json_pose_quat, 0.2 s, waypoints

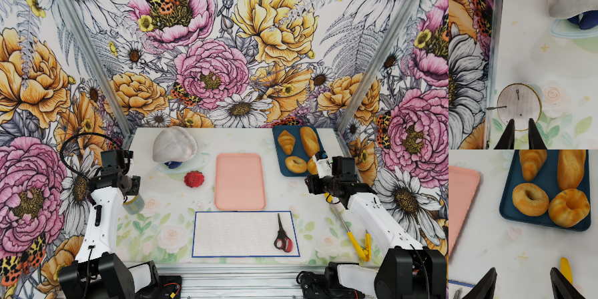R 339 -295 139, 66 11 -75, 17 -99 0, 59. L 297 411 180, 48 26 -84, 6 -96 -26, 16. Camera -131 53 886, 65 0 -76, 0 -100 -1
{"right": {"position": [0.339, -0.295, 0.139], "rotation": [0.030, -0.931, -0.078, -0.355], "gripper": 0.059}, "left": {"position": [0.297, 0.411, 0.180], "rotation": [0.136, -0.958, 0.004, -0.251], "gripper": 0.016}}

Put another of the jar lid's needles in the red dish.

{"right": {"gripper": 0.060}, "left": {"position": [0.301, 0.417, 0.186], "rotation": [0.139, -0.949, 0.005, -0.284]}}
